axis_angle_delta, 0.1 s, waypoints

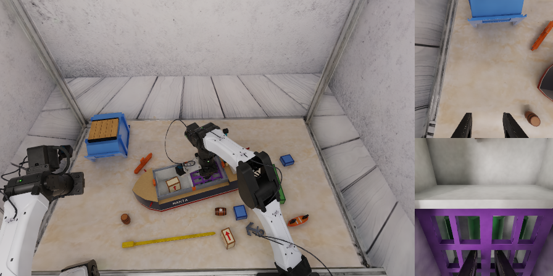R 382 -50 56, 0 0 -100, 96 26 0, 22. L 263 372 200, 53 13 -84, 12 -99 -8, 33. Camera -136 -49 865, 66 -1 -75, -2 -100 -1

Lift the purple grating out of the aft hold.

right position: 0.0 0.0 0.2; rotation: -0.87 0.49 -0.05 0.4; gripper: 2.3
left position: 0.0 0.0 -0.1; rotation: -0.09 -0.17 -0.98 0.6; gripper: 3.4
